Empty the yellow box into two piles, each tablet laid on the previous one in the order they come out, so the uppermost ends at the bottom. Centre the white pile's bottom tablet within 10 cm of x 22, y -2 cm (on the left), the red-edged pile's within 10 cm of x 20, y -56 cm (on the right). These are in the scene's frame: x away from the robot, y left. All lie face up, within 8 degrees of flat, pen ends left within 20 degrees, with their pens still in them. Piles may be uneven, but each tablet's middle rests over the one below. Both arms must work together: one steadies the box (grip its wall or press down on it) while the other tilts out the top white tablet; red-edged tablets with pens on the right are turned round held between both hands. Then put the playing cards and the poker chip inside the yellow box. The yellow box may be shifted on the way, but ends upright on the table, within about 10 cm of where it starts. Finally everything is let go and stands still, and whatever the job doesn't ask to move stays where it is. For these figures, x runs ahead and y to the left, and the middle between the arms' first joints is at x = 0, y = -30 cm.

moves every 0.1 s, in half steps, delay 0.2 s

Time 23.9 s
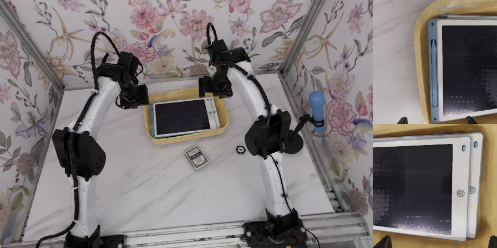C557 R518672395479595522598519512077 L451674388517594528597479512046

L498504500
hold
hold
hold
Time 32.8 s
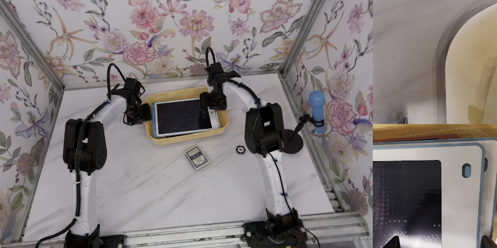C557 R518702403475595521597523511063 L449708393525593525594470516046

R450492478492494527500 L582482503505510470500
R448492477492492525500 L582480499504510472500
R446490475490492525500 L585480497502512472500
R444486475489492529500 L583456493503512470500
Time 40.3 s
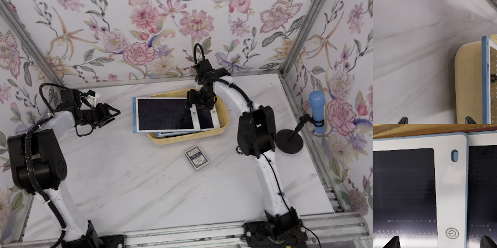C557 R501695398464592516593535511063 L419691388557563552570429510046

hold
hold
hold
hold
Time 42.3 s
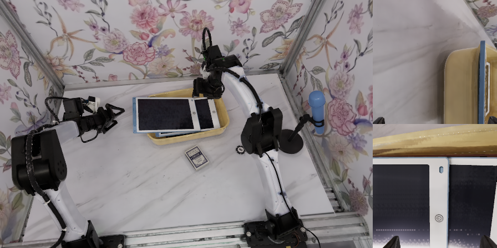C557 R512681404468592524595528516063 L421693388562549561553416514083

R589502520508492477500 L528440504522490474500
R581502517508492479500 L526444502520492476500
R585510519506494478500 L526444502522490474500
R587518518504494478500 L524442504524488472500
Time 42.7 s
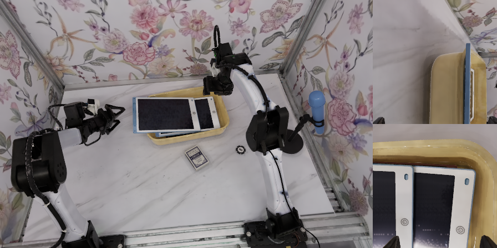C557 R524682408475593528596519520063 L424692388563540567542410514083

R565520512502496482500 L522448502522490478500
R540528503497498488500 L520454506520490476500
R516536495493498491500 L517460508520486474500
R505558490487498493500 L536482507516484473500
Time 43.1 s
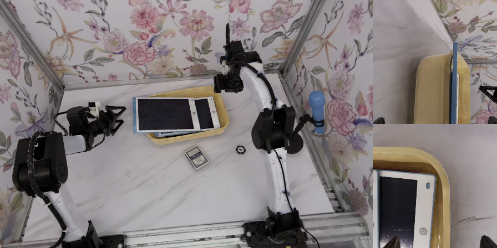C557 R533682411481593531597513521063 L426690388563530571533406511083

R499574488483498492500 L550502506510484477500
R499578488481498492500 L545502508508488483500
R499586490481498492500 L538492507509490489500
R497586490481496492500 L525486508508492495500
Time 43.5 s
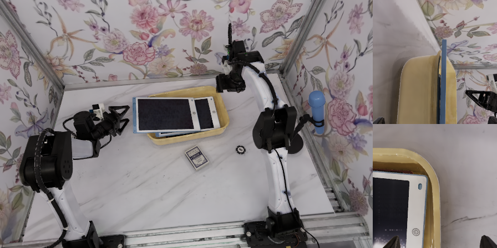C557 R535683412482593531597512521063 L434691389563520575521403509083

R497576488483496492500 L524492506506492497500
R497564490485496493500 L522500502504494498500
R497560490486498495500 L524504500
R497558490486498495500 L518504500502496498500
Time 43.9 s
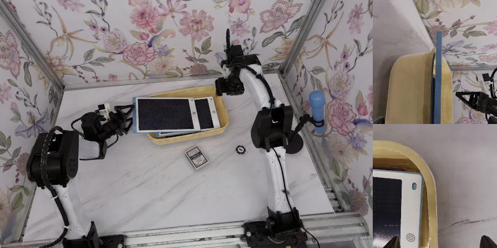C557 R535689412483595527597512521063 L438690390562517576519402507083

R497560488484498495500 L516502499
R497564488485498493500 L516500499502498498500
R495564486485498493500 L518500500
R497560484484498495500 L514498501
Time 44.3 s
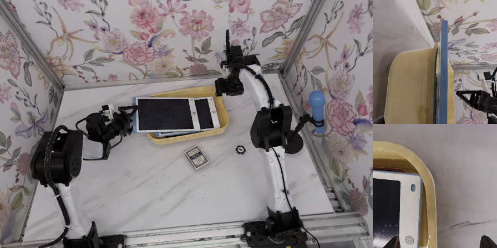C557 R535690412483595527597512521063 L440691390562518576519402507083

R495554484484498495500 L508494501
R497552484486498495500 L504490502504496498500
R497552484486498495500 L502488502504496498500
R497552484486498495500 L502488502504496498500
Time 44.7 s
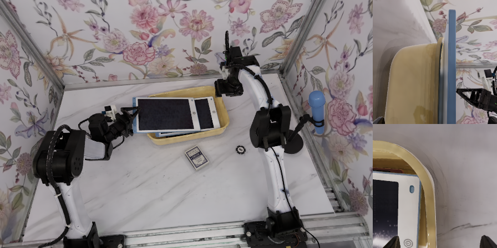C557 R534691412483595526597512521063 L442693390563519576519402508083

R497550484486498495500 L502488502504496498500
R497548486486498495500 L502488500
R499540488488498495500 L502490500
R501524490492498495500 L500494498
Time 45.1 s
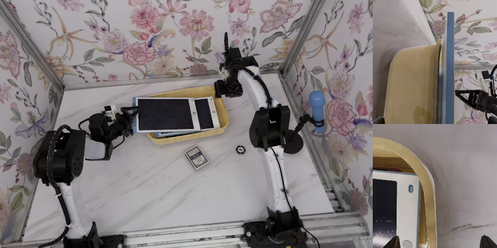C557 R534695412484596523597512521063 L442692390562518577519402508083

R502500496 L498496498
R502486502 L498498496
R502486502
R500484504
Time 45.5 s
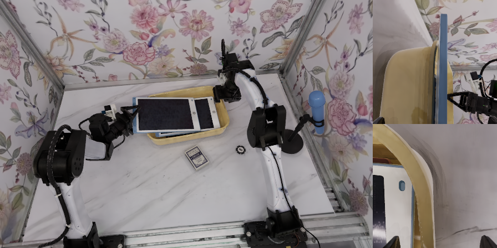C557 R534700410486597518597511521063 L442692390561517577518402507083

R500486504 L500496500
R500486504 L500494500
R500486504 L500494500
R500486504 L500494500
R500486504 L500496500
R500488504 L500496500
R500490502 L500496500
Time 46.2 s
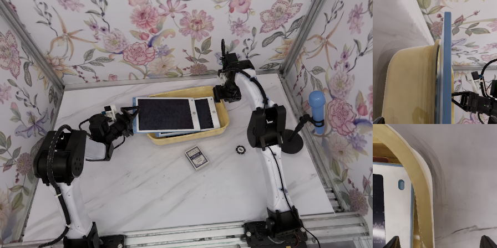C557 R534699410486597518597510521063 L442692390561517577518402507083

R500492500 L500496500
R500494500
R500494500
R500494500
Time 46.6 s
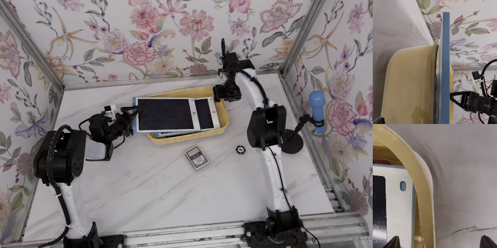C557 R534699410486597519597510521063 L442691390561517577518402507083

R500494500
R500494500
R500494500500500502460 L500500500500500500460
R500496500500500502460 L500500500500500500460
R500498500500500500460 L500500500500500500460
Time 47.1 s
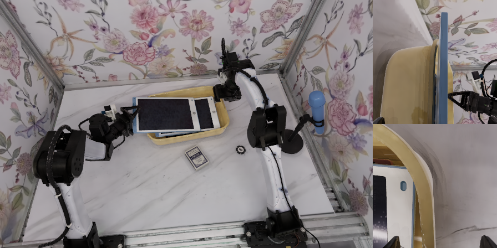C557 R534698410485597519597510521045 L442691390561517577518402507066

R502502500500500500475 L500500500500500500460
R506502501500502498487 L500500500500500500464
R506504501500504500492 L500500500500500500486
R506504501500504500492 L498510500496500500495
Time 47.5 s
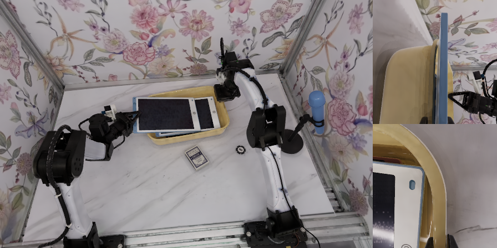C557 R533698410485597519597511524008 L442691390562516577519402506010

R504504500500504500492 L500508500496500500495
R504504500 L500508500496500500495
R504504500 L500508500
R504504500 L498508500
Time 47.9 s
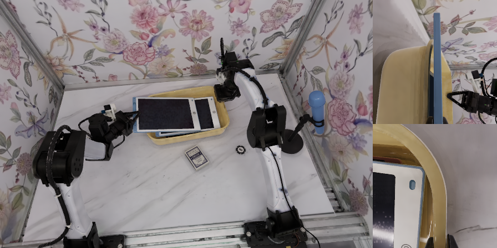C557 R533698410485597519597510524008 L442690390562516577519402505005

R504504500 L500508500
R504504500 L500508500
R504502500 L500508500
R504502500 L500508500
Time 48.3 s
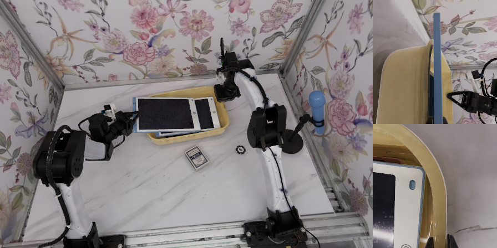C557 R533698410485597520597510524008 L442690390562516577519402505005

R504512496494504499492 L500478498496500506495
R507522491490504497492 L501448494495500512495
R509532487488504497492 L499422494494500518495
R507530489490504497492 L495404490500500518495
R507530489490504497492 L495390490507500515495
R507530489488504497492 L493380489513502509495
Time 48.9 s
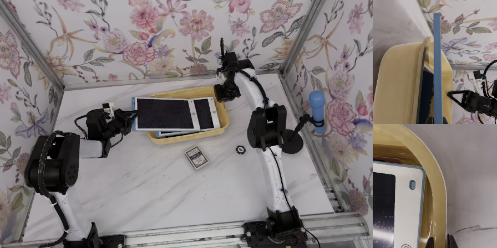C557 R533698410485597520597510524008 L442685388560526576524404514005

R507530487488504497492 L482382476515502507495
R507530489488504497492 L473386464520502506495
R507530491490502497492 L464394453520504506495
R507528491490502497492 L457414440520506504495
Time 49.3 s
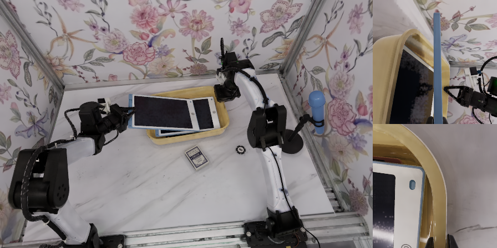C557 R533698410485597520597510523008 L441673383559530575527405517005

R507528491492502497492 L458436430516508503495
R507528491492502497492 L460450424514510503495
R507526491492502497492 L461454422516512505495
R507526493492500497492 L463450423518512506495
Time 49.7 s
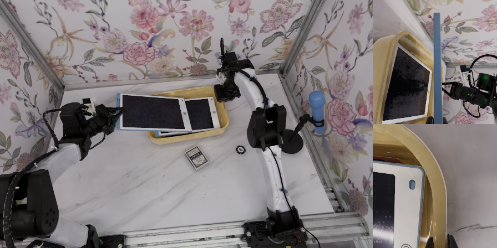C557 R533698410485597519597511523008 L432666374557530576528405517005

R505526492492500497492 L463452421520514506495
R507526493492500497492 L465456421518514506495
R507526493492500497492 L465462419518516506495
R505526492492500497492 L467466419516516505495
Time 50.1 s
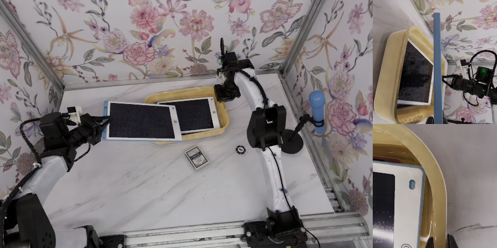C557 R533698410485597519597511523008 L423662362556530577529406516005

R505526492492500497492 L469470417516518505495
R505526492494500497492 L471472415516518505495
R505526492494500497492 L473476413514520505495
R507526493494500497492 L473480413514520505495
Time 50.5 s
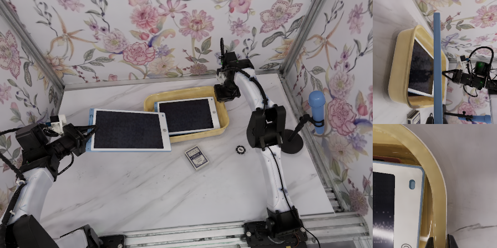C557 R533698410485597519597511523008 L415660352556530577531406515005

R505526492494500497492 L475480414514520503495
R505526492494500497492 L477474416518522504495
R507526493494500497492 L483492422518522502495
R507524493494500497492 L488512427518522498495
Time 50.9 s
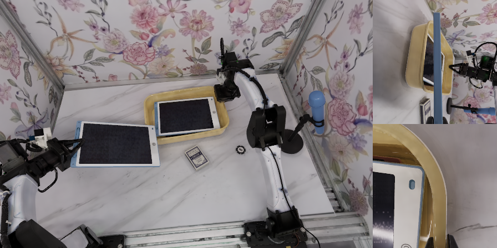C557 R533698410485597519597511523008 L405661337555534576535408516005

R505526492494500497492 L494524431518518496495
R507526493494500497492 L500530448520516496495
R505526492494500497492 L503532464524512498495
R505526492494500497492 L504536478522508498495
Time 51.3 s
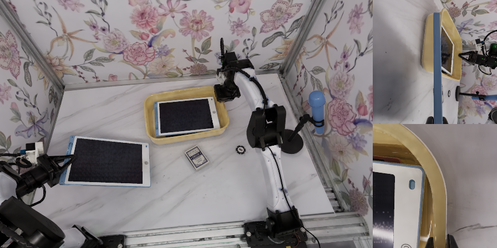C557 R533698410485597519597511523008 L400669328559536572537408516005

R505526492494500497492 L505528484519502494495
R505526492494500497492 L503526492515500493495
R507526493494500497492 L502522496513498493495
R505524492494500497492 L500524498511498493495
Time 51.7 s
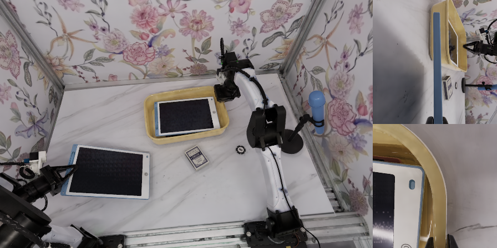C557 R533698410485597519597511523008 L400678323562533571540409508005

R505526492494500497492 L500522500511496491495
R507524493494500497492 L498516500509496491495
R507526493492500497492 L500512502509496491495
R505526492494500497492 L500508502507496491495
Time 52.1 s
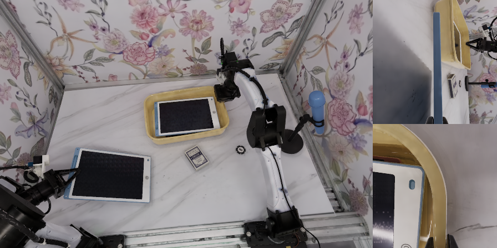C557 R533698410485597519597511523008 L400683323563533571540409507005

R505524492494500497492 L502508500507494491495
R507526493494500497492 L500510500507494493495
R507524493494500497492 L500512500507496493495
R505526492494500497492 L498508502506496495495
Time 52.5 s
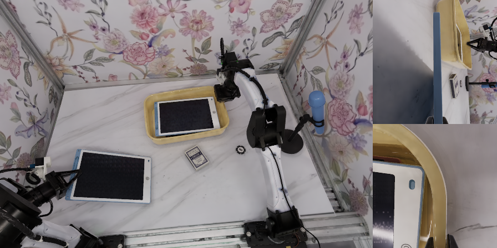C557 R533698410485597519597511522008 L400685322563531571538408506005

R505526492494500497492 L498504502506498497495
R505526492494500497492 L498500500506498499495
R507526493494500497492 L498498500506498499495
R505526492494500497492 L498498500506498499495
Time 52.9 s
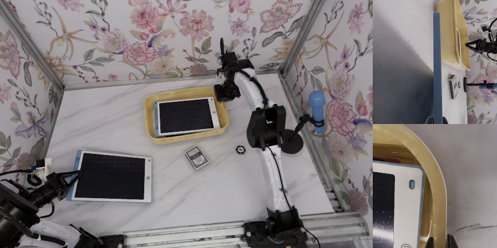C557 R533698410485597519597511522008 L400686322563530572537407506005

R507526493494500497492 L498498502506498499495
R507526493494500497492
R505526492494500497492
R505526492492500497492
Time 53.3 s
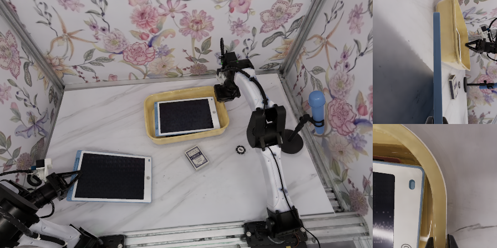C557 R533698410485597519597511522008 L399687322563529572537407505005

R505526492494500497492
R505526492494500497492
R507526493494500497492
R505524492494500497492 L500502502500498500540
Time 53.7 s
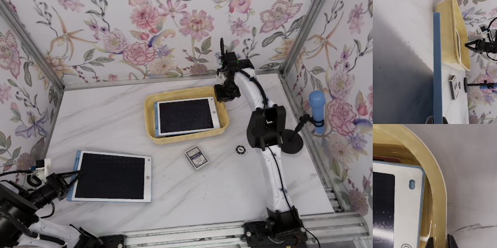C557 R533698410485597519597511522008 L399687322563529572537407504005

R505526492494500497492 L500506502500498502540
R505526492494500497492 L498510502499498506540
R507526493494500497492 L496512504499498508540
R507526493494500497492 L497526506499498516540
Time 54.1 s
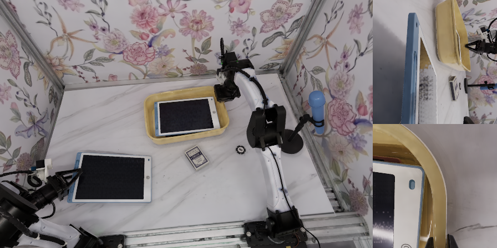C557 R533698410485597519597511522008 L399688322562528573538407504049

R505524492494500497492 L499540506498498522521
R505524492494500497492 L505552506498500528500
R505526492494500497492 L508558505495502530500
R507526493494500497492 L498550504493504540500
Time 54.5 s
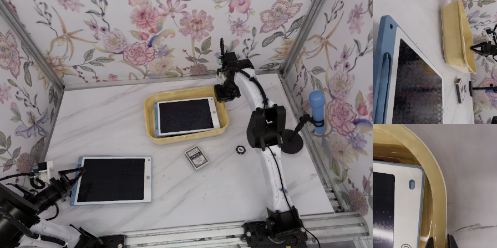C557 R533698410485597519597511522008 L400692322559531575541409505089

R505526492494500497492 L486540505492502549500
R505526492494500497492 L478530504493502560500
R505526492492500497492 L478526502493504562500
R507524493494500497492 L462522497489504553500
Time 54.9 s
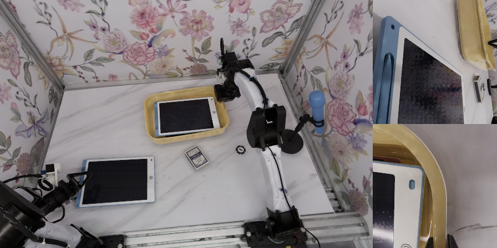C557 R533698410485597519597511522008 L402698322554542573556417506089

R507524493494500497492 L446518493488502545500
R505526492494500497492 L438488495487498539500
R505526492494500497492 L436456500489494537500
R505526492494500497492 L468444523487494533500
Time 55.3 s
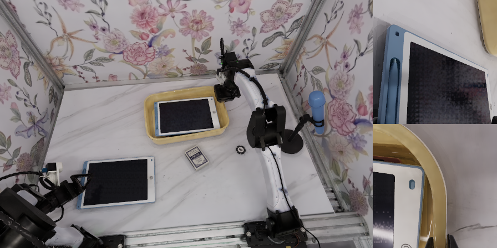C557 R533698410485597519597511522008 L398700321546554571570429509089

R505526492494500497492 L503450540485494529500
R507526493494500497492 L526462552482494523500
R507526493494500497492 L527466559482492521500
R505526492494500497492 L519464564484488523500
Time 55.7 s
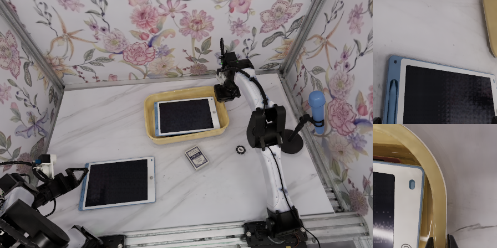C557 R533698410485597519597511522008 L400691325541561568578438508089

R505526492494500497492 L514456569488486527500
R505526492494500497492 L516452576493486530500
R507526493494500497492 L515452578497486530500
R505524492494500497492 L517452580499486530500
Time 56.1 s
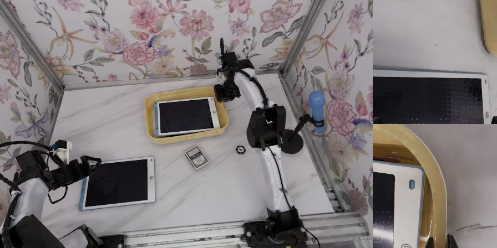C557 R533698410485597519597511522008 L410687333540569560582444510089

R505524492494500497492 L499460564502484526500
R507524493494500497492 L502466568504484524500
R505524492494500497492 L512472571504484524500
R507526493494500497492 L529468585504488526500
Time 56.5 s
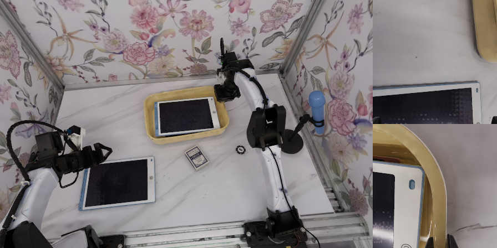C557 R533698410485597519597511522008 L416684340535575556586451512089

R505524492494500497492 L514464573508488523500
R505524492494500497492 L509464577510486523500
R505526492494500497492 L515468578510486525500
R505526492494500497492 L535468587508490525500
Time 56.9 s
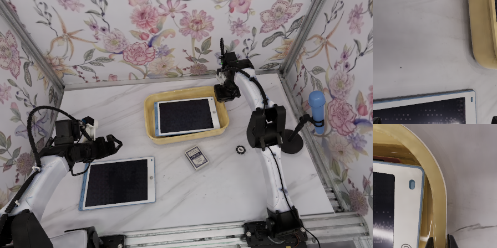C557 R533698410485597519597511522008 L424683347531579552590457512089

R507526493494500497492 L544468590508490525500
R505526492494500497492 L541470588508488525500
R505524492494500497492 L539474584508486525500
R505524492494500497492 L541478582506488525500
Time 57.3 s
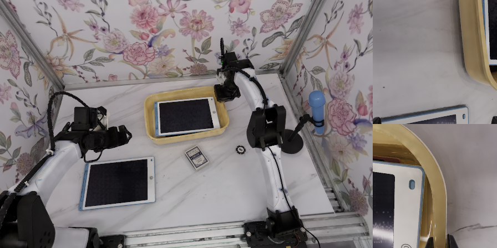C557 R533698410485597519597511522008 L434682358527583549593465509089

R505524492494500497492 L543478582506488525500
R505526492494500497492 L541478580504488524500
R507526493494500497492 L543478578504488524500
R505526492492500497492 L544482576504488526500
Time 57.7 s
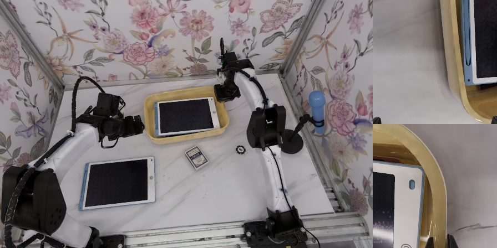C557 R533698410485597519597511522008 L445682368521586546596472508089

R505526492494500497492 L542484572502488526500
R505526492494500497492 L544488570500490526500
R505526492494500497492 L544490568498490526500
R505526492494500497492 L541494562498490526500
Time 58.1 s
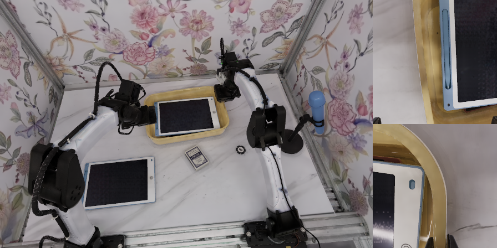C557 R533698410485597519597511522008 L455682378514590542598481508089

R507526493494500497492 L539502560496492524500
R505524492494500497492 L539510558494492522500
R505526492494500497492 L535512557496492520500
R507526493494500497492 L524512542496492520500
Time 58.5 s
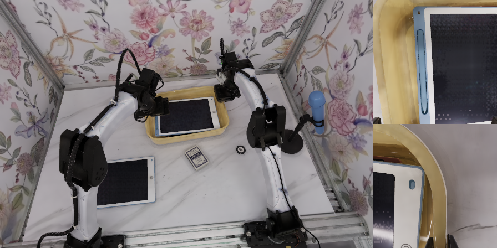C557 R533698410485597519597511522008 L465684389509592538599487507089

R505526492494500497492 L504522520497492516500
R505526492494500497492 L491524511497492514500
R505526492492500497492 L483526509497492512500
R507524493494500497492 L488524517501494508500
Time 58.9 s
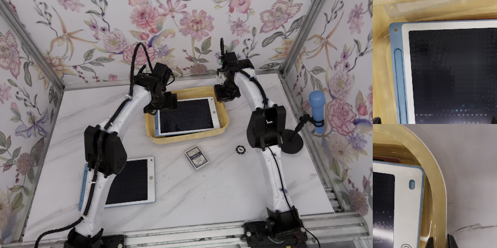C557 R533698410485597519597511522008 L469688394507594533599490507089

R505524492494500497492 L490520521503494506500
R505526492494500497492 L490512523505494506500
R505526492494500497492 L488510525507494507500
R507526493494500497492 L488508527507494507500
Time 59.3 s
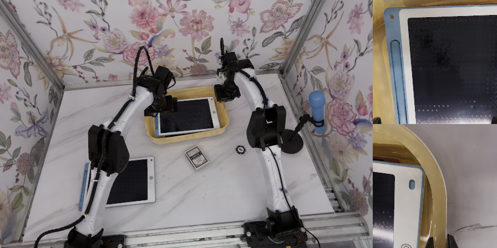C557 R533698410485597519597511522008 L469693393506596528599492507089

R507526493494500497492 L488508525507494507500
R505526492494500497492 L488508525507494507500
R505524492494500497492 L488502523509494507500
R505524492494500497492 L490496521509494507500
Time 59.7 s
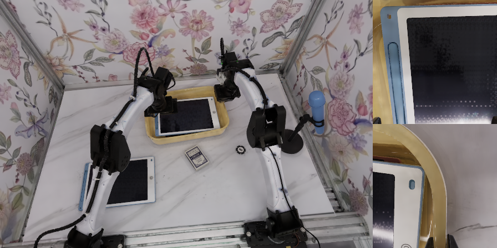C557 R533698410485597519597511522008 L469696394506596526599492508089

R505526492494500497492 L490492523511494507500
R505524492494500497492 L490492523511494507500
R505524492494500497492 L490492523511494507500
R507524493494500497492 L490492523511494507500
R505526492494500497492 L492492521512496505500
R505526492494500497492 L492494517510496505500
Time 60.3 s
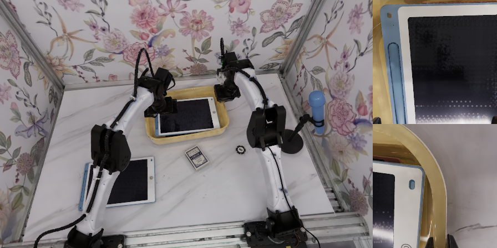C557 R533698410485597519597511522008 L469696394505596526599492508089

R507526493494500497492 L495496514508496505500
R507526493494500497492 L496498506
R505526492494500497492
R505526492494500497492
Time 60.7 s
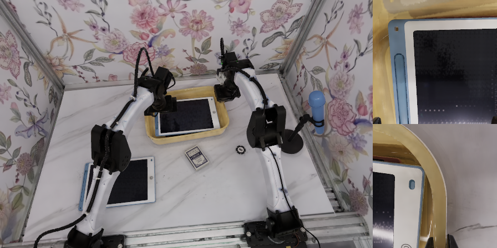C557 R533698410485597519597511522008 L468696396503595530599494510089

R505526492494500497492
R505524492494500497492 L502502496
R507524493494500497492 L502502496
R505526492492500497492 L502502496
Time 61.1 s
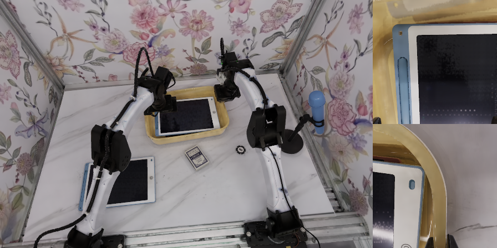C557 R533698410485597519597511522008 L467695397502595531599494510089

R505526492492500497492 L500502496
R505526492494500497492 L502502496
R507526493494500497492 L502500496
R505526492494500497492
R505526492494500497492
R505526492494500497492
